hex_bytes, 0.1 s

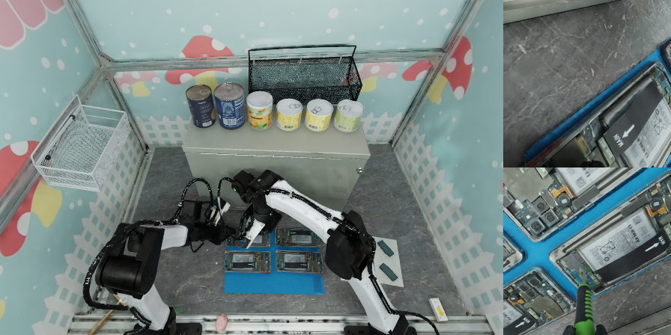R 16 806 391, 0 100 0, -80 0 60, 12. L -94 884 412, 73 63 26, 65 -53 -54, 0. Camera 908, -2 78 62, 100 3 0

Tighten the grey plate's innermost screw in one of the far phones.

8007F880B800800800FFF800800800800800800FFF
